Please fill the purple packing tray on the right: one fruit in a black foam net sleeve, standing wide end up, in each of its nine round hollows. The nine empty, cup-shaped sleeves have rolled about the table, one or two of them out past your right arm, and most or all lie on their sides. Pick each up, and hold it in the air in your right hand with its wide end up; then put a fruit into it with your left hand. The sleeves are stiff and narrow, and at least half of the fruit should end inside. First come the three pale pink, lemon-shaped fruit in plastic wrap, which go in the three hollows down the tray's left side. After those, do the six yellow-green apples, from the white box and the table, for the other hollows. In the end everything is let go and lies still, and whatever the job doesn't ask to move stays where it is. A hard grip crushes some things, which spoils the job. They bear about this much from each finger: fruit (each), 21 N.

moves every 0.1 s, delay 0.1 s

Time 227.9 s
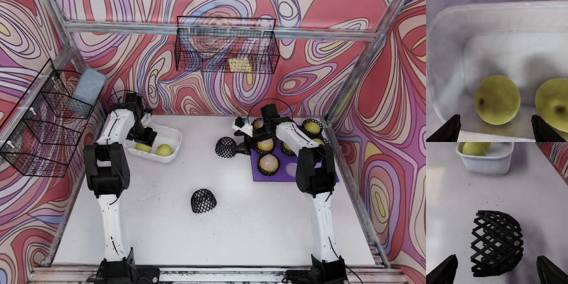C552 R531701412419558511515503599088 L434700413495596526596512474080

R494518506
R498512506
R499509505
R499509505
R499509504
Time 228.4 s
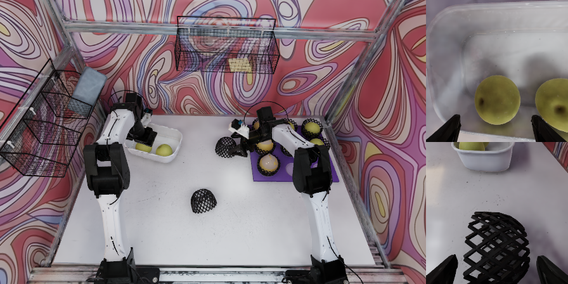C552 R529704412420559510516505599088 L434700413495596526596512474080

R499509504
R499508503500501499470
R499506502500500500470
R498502501500500500485
hold
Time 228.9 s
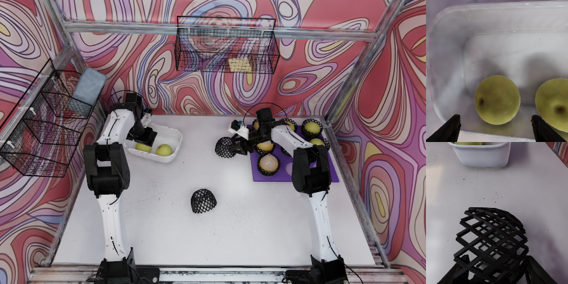C552 R529706413420560511517505598060 L434700413495596526596512474080

hold
hold
R500497500
R500494500
R501487497499502499500
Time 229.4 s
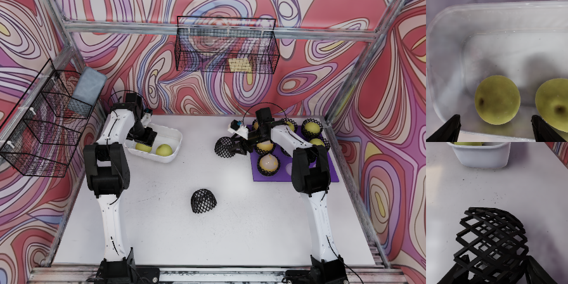C552 R529706413420560511517504598060 L434700413495596526596512474080

R502482494498503497500
R506479488496509493500
R510474483495514489500
R513473476493518485500
R514472477494521484500
